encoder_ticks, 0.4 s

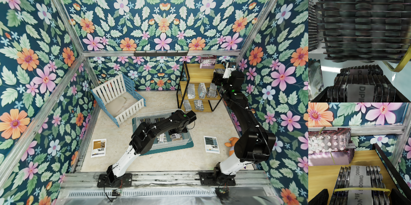R joints -6 94 87 -2 2 1, 526 -367 376, 98 -15 -15, -15 -99 0, 84. L joints -58 134 121 -71 -11 -66, 285 -82 65, 21 3 -98, 15 -99 0, 78. Camera -120 73 885, 63 -1 -77, -1 -100 0
1977,3114,3043,2024,2072,2063,84,1386,3577,3422,1240,1920,1300,78

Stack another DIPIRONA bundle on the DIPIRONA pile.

1977,3114,3036,2026,2073,2060,83,1386,3578,3422,1241,1920,1300,78
